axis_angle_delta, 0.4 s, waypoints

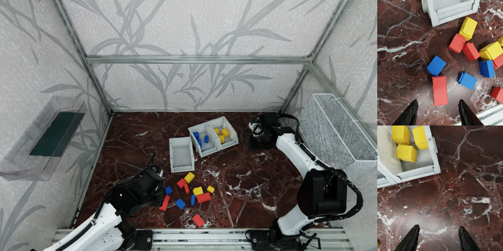R 386 -257 143, 38 13 -91, 13 -99 -9, 51. L 159 181 114, 40 -26 -88, -26 -95 16, 51. Camera -106 58 904, 63 0 -78, 0 -100 0

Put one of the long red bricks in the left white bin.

right position: -9.1 -9.7 -0.5; rotation: -0.27 -0.28 -0.92 19.0; gripper: 5.0
left position: -1.1 -0.7 -3.1; rotation: 0.54 0.81 0.22 7.6; gripper: 5.0
